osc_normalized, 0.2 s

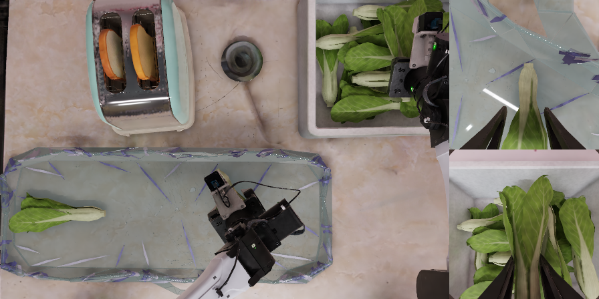R 565 -317 135, 53 -2 -84, -1 -100 2, 38. L 290 21 40, 36 20 -91, 52 -86 2, 61. Camera 366 10 953, 4 3 -100, 0 -100 -3

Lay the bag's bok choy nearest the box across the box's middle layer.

[-0.015, -0.002, 0.005, 0.009, 0.027, 0.001, -0.09, -0.013, 0.042, 0.175, 0.013, 0.006, 0.042, -0.30]
